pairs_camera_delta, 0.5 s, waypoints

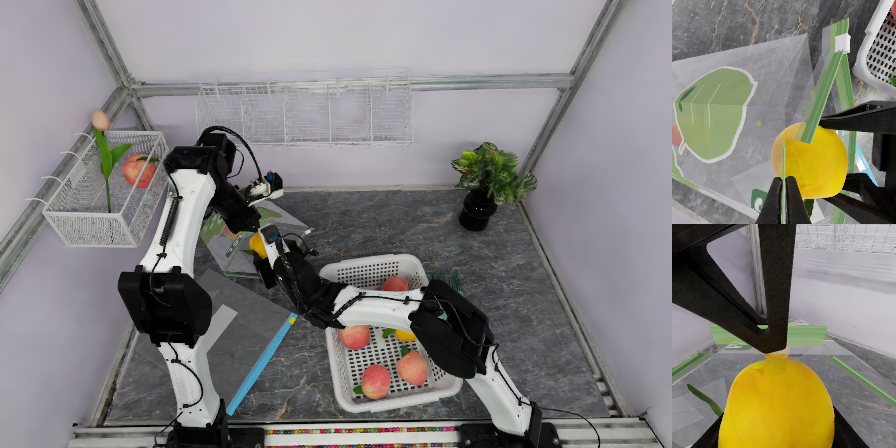R -162 57 853, -55 -50 67, 83 -44 35, 60. L -189 6 827, 28 46 84, 56 64 -53, 1. Camera 875, -1 -64 -77

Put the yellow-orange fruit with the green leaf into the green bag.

R: position x=-1 y=+1 z=+1 rotation rx=+0.0 ry=+0.0 rz=-0.1 grip=-10 | L: position x=+0 y=-1 z=+0 rotation rx=-0.2 ry=+0.2 rz=+0.4 grip=-1
